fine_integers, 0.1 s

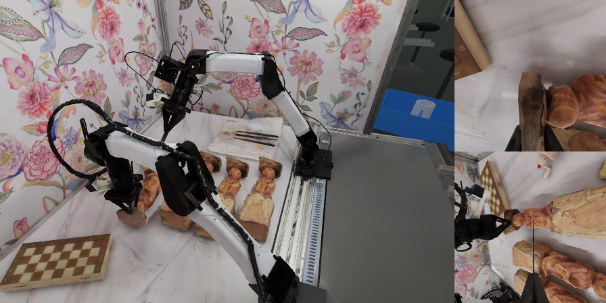R 456 -43 219, 19 62 -76, -3 -77 -64, 1. L 463 194 85, -2 4 -100, 16 -99 -4, 23. Camera 11 595 675, 28 -75 -59, -94 -34 -1
45614,-4332,21884,-24407,1192,-2257,149,46271,19439,8461,-30943,-2513,199,2340

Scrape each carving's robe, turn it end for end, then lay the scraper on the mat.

44621,-9180,22695,-24838,1137,-2115,0,47733,20204,9543,-30823,-1594,-700,0
